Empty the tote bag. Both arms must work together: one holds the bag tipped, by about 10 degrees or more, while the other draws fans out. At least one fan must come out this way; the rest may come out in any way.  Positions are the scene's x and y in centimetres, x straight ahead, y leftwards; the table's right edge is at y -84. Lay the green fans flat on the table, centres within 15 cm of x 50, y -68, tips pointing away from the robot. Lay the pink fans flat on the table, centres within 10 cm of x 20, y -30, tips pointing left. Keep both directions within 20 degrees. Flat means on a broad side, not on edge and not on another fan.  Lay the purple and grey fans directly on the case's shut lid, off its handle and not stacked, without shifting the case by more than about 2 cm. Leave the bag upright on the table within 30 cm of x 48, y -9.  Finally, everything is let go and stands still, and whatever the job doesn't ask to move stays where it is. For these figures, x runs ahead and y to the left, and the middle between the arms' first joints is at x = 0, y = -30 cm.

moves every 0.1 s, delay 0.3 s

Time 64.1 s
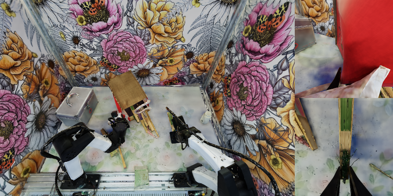C550 R547705341499593537599496512019 L457692376489518598597479515009

R516470546517498504500 L500504499498501503492
R515469549518497504500 L500504499498501503492
R519470550518497503500 L500504499498501503492
R527471554517499502500 L500504499498501503492
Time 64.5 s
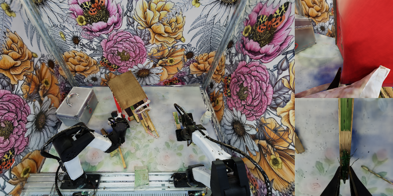C550 R556707345498594533600498509019 L457692376489518598597479515009

R521470549517498501500 L500504499498501503492
R515473555518497500500 L500504499498501503492
R514477560517498500500 L500504499498501503492
R517481567517500500500 L500504499498501503492
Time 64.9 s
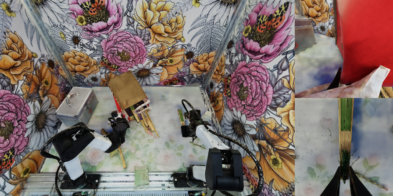C550 R565707350497594533600501507019 L457692376489518598597479515009

R514477560518500500500 L500504499498501503492
R513476562518500499500 L500504499498501503492
R512477565518501499500 L500504499498501503492
R515482572517502499500 L500504499498501503492
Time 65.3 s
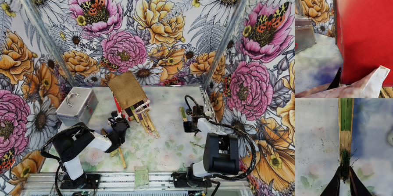C550 R569710359496595532600502506019 L457692376489518598597479515009

R513480561517502499500 L500504499498501503492
R513480561517502498500 L500504499498501503492
R514480564517503498500 L500504499498501503492
R517483571516504498500 L500504499498501503492
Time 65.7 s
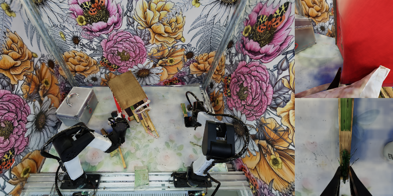C550 R573713370497595532600502505019 L457692376489518598597479515009

R515481561516503498500 L500504499498501503492
R512488549516503498500 L500504499498501503492
R509496540515503498500 L500504499498501503492
R507498536515503498500 L500504499498501503492
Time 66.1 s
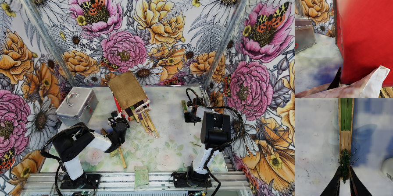C550 R576717380497594533600502504019 L457692376489518598597479515009

R506497531513502498500 L500504499498501503492
R500500500500500500500 L500504499498501503492
R500500500500500500500 L500504499498501503492
R499499498 L500504499498501503492
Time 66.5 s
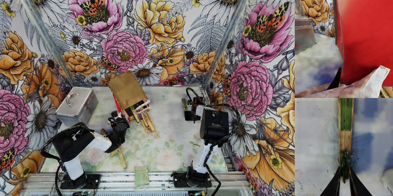C550 R577719385498594535600501503019 L457692376489518598597479515009

L500504499498501503492
R500497499 L500504499498501503492
R500495499 L500504499498501503492
R499495499500500500514 L500504499498501503492
R499495499500500500510 L500504499498501503492
R500495500500501500505 L500504499498501503492
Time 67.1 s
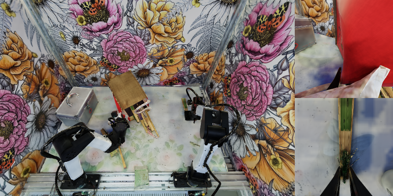C550 R577719385498593536600501504019 L457692376489518598597479515009

R503496500 L501505499498501503492
R503496500 L501504499498501503492
R503496500 L500504499498501503492
R502496500 L500504499498501503492
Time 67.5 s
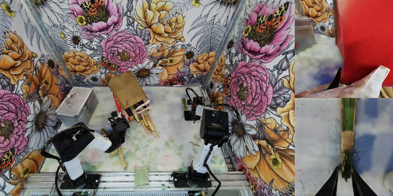C550 R576719385496593536600502505029 L457692376489518598597479515009

R502485500 L500504499498501503492
R502474500 L500504499498501503492
R501458501 L500504499498501503492
R500441507505500499500 L500504499498501503492
R488439510512498499504 L500504499498501503492
R475445508516497499500 L500504499498501503492
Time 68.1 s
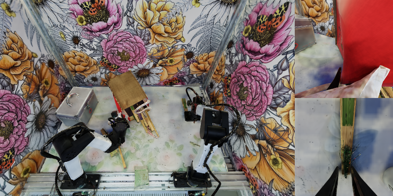C550 R576719382497596529600502504029 L457692376489518598597479515009

R466458500515496500500 L500504499498501503492
R458471496514495500506 L500504499498501503492
R458475497515496501506 L500504499498501503492
R459475499517497501500 L500504499498501503492
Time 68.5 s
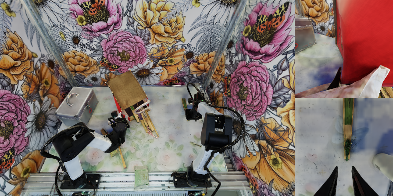C550 R574708378498596530600501504032 L457692376489518598597479515009

R471473510518498501500 L500504499498501503492
R470472514519498501500 L500504499498501503492
R467473514519498502500 L500504499498501503492
R459474508519497502500 L500504499498501503492
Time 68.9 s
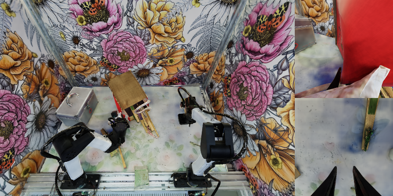C550 R560706369495595530599501511038 L457692376489518598597479515009

R467474511518498503500 L500504499498501503492
R466475514519499504500 L500504499498501503492
R463476514520499505500 L500504499498501503492
R455478511520498505500 L500504499498501503492
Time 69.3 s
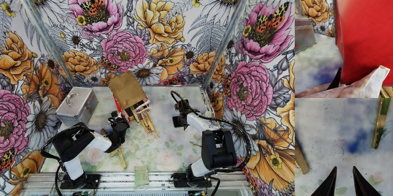C550 R550705364495594534599500516038 L457692376489518598597479515009

R462476514518498506500 L500504499498501503492
R463475516519499506500 L500504499498501503492
R459475515519499507500 L500504499498501503492
R452476511520498507500 L500504499498501503492
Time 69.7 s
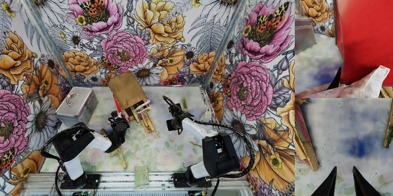C550 R540705360494592538598498521038 L457692376489518598597479515009

R459475513518499508500 L500504499498501503492
R460474514518500509500 L500504499498501503492
R457474513519500510500 L501504499498501503492
R449475509519499510500 L500504499498501503492
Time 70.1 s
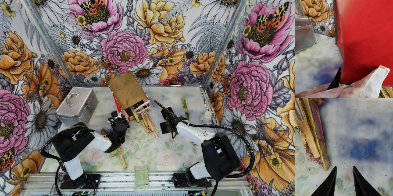C550 R530705357492591542597496525038 L457692376489518598597479515009

R457476510517499510500 L500504499498501503492
R456477516516500510500 L500504499498501503492
R453480519516500510500 L500504499498501503492
R445482519517498511500 L500504499498501503492
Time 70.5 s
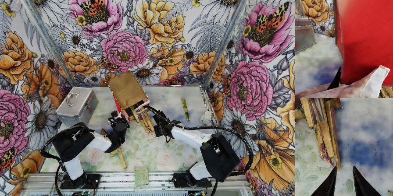C550 R520705354490588547596495529038 L457692376489518598597479515009

R439480529518496513500 L500504499498501503492
R440476543519497515500 L500504499498501503492
R443475550518498515500 L500504499498501503492
R451473544517498515500 L500504499498501503492
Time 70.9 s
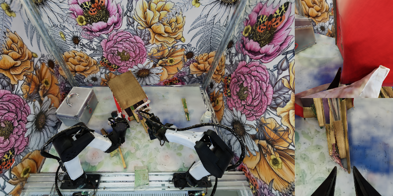C550 R511708352490586550594493533038 L457692376489518598597479515009

R456472540516497514500 L500504499498501503492
R459473536516497513500 L500504499498501503492
R460474535515496512500 L500504499498501503492
R463474533514496512500 L500504499498501503492
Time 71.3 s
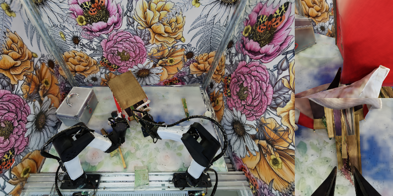C550 R501710360486583554594494534038 L457692376489518598597479515009

R465473530514496512500 L500504499498501503492
R467472528513497512500 L500504499498501503492
R468472526513497511500 L500504499498501503492
R468472525512497511500 L500504499498501503492
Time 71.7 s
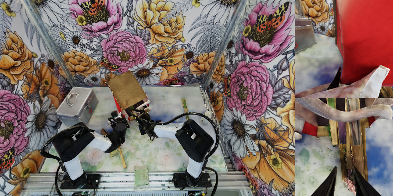C550 R497711365484581556593494535038 L457692376489518598597479515009

R469473525512497511500 L501504499498501503492
R470474525512497511500 L500504499498501503492
R472474522512497511500 L500504499498501503492
R474473520511497511500 L500504499498501503492
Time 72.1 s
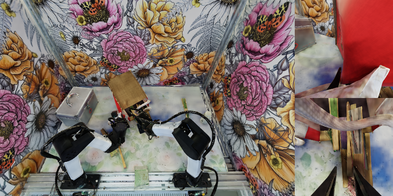C550 R494711367482580558593495536038 L457692376489518598597479515009

R475471519511497511500 L500504499498501503492
R476471518511497511500 L500504499498501503492
R475472517511497511500 L500504499498501503492
R475472517510497511500 L500504499498501503492
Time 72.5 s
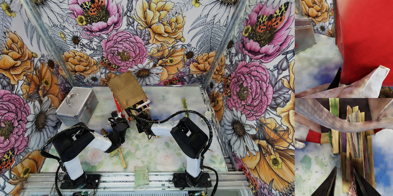C550 R492712369482579558593495537038 L457692376489518598597479515009

R478474516510498510500 L500504499498501503492
R482478513508499508500 L500504499498501503492
R488486508506499506500 L500504499498501503492
R493491505503499504500 L500504499498501503492
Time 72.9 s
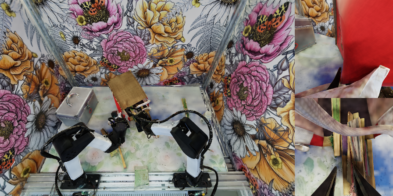C550 R490710371479576561593496538038 L457692376489518598597479515009

R495494502502499503500 L500504499498501503492
R497497501 L500504499498501503492
R499498500 L500504499498501503492
L500504499498501503492
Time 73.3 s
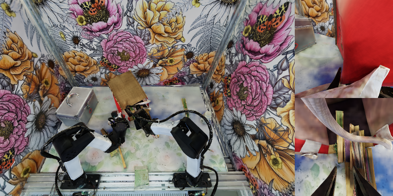C550 R487706373474572565592499538038 L457692376489518598597479515009

L501504499498501503492
L500504499498501503492
R497506495499500499500 L500504499498501503492
R493512492 L500504499498501503492
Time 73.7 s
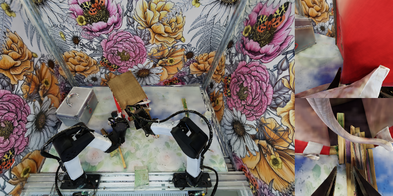C550 R486705374473571565592500539038 L457692376489518598597479515009

R490518489497499498496 L500504499498501503492
R490524488497500498500 L500504499498501503492
R495527492497501498500 L500504499498501503492
R498525495498502499500 L500504499498501503492
R501522498498503499500 L500504499498501503492
R503523499498503499500 L500504499498501503492
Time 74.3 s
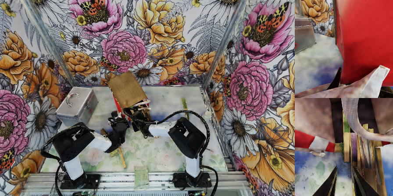C550 R482708370471572563591500542035 L457692376489518598597479515009

R505525498498503498500 L500504499498501503492
R505526498499503498500 L500504499498501503492
R506522497499503498500 L500504499498501503492
R507518497498503498500 L500504499498501503492
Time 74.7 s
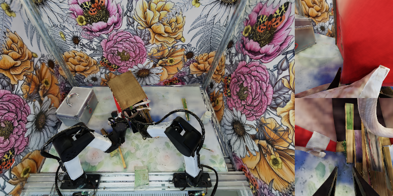C550 R481712370471572563591500542035 L457692376489518598597479515009

R509514498499503498500 L500504499498501503492
R511513500499503498500 L500504499498501503492
R513513500498503498500 L500504499498501503492
R514514501498503497500 L500504499498501503492
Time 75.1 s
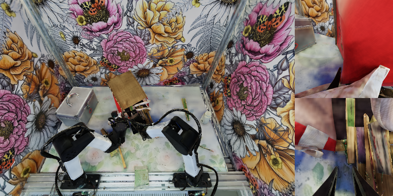C550 R480715371470572562591500542034 L457692376489518598597479515009

R514514501498502497500 L500504499498501503492
R516514501498502497500 L500504499498501503492
R514514500498502497500 L500504499498501503492
R511513498498501497500 L500504499498501503492
